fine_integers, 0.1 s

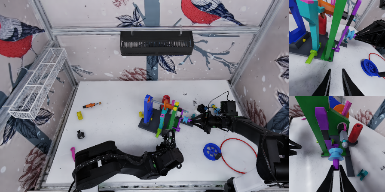R 335 -185 125, 35 79 -50, 91 -41 -1, 15. L 232 -64 100, 82 -37 -43, -27 -92 27, 26. Camera -126 71 876, 65 0 -76, -1 -100 0
33478,-18473,12545,-19623,-12599,-11223,1461,23169,-6376,9997,23757,-1384,14042,2572

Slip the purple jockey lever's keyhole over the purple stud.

33448,-18183,12625,-19595,-12532,-11198,914,23169,-6376,9998,23756,-1376,14040,2508
